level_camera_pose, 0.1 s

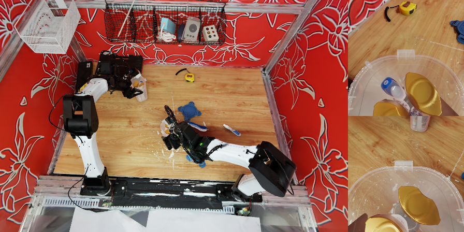R -9 820 361, -52 63 57, 74 0 67, 93. L -188 814 620, 71 62 35, 44 1 -90, 70. Camera 908, 1 88 48, 100 -1 0
R498705340448563557574500567093 L453703405571562535544501410070

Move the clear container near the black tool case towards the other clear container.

R499701339447562558574500567094 L453699405571561535544501410062
